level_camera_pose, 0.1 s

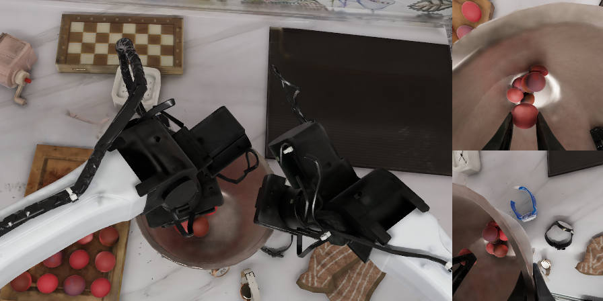R 122 704 241, -27 92 30, 94 32 -15, 8. L 3 709 246, 12 98 17, 93 -17 32, 29. Camera 863, 8 90 42, 100 -8 0
R531676310473592530594532485008 L501677311512598517593483532029

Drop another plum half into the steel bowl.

R531676310473592530594532485000 L501676312513597520593481533028
